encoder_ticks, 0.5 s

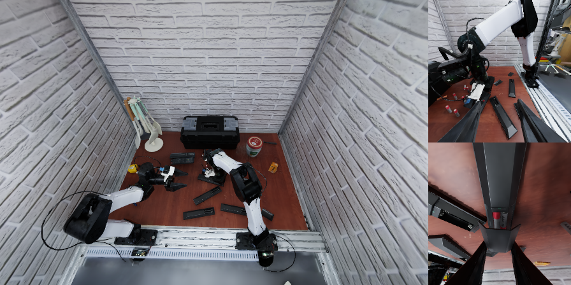R joints 34 119 90 -70 9 -42, 310 -137 45, -7 -23 -97, 96 -27 -1, 40. L joints -16 80 26 45 70 7, 233 61 207, 3 -100 -4, -100 -3 1, 60. Camera -112 -102 932, 63 2 -77, 3 -100 -1
2433,3407,3067,1250,2151,1575,40,1862,2953,2346,2560,2843,2132,60

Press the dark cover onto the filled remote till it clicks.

2425,3452,3094,1239,2136,1542,29,1862,2953,2346,2560,2843,2132,60
